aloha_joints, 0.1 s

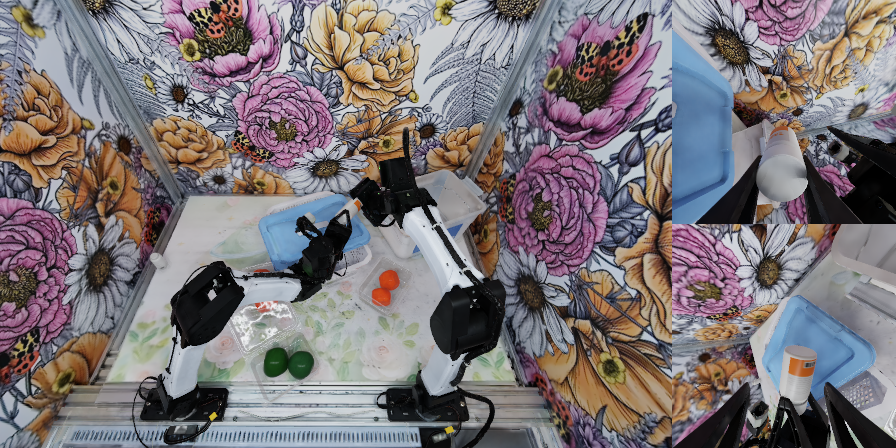R joints 15 100 98 -41 -16 58, 455 -138 275, 62 44 -65, -33 -61 -72, 74. L joints -51 120 75 49 -32 -74, 435 -95 232, 95 -32 6, -14 -23 96, 40. Camera -123 -68 867, 64 -1 -76, 0 -100 1
[-0.889, 2.097, 1.312, 0.849, -0.562, -1.286, 0.43, 0.258, 1.746, 1.714, -0.718, -0.280, 1.013, 0.79]

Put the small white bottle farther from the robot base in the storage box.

[-0.889, 2.097, 1.312, 0.848, -0.562, -1.286, 0.31, 0.274, 1.789, 1.677, -0.655, -0.266, 1.026, 0.80]
